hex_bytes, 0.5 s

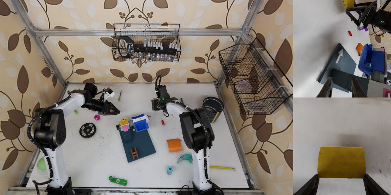R 70 842 624, -8 79 61, 99 0 13, 71. L -184 776 521, 83 56 -1, 52 -78 -35, 28. Camera 901, -1 78 63, 100 2 0

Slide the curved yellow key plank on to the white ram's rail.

6997D73A19297A86F4AC6800800800800800800B27
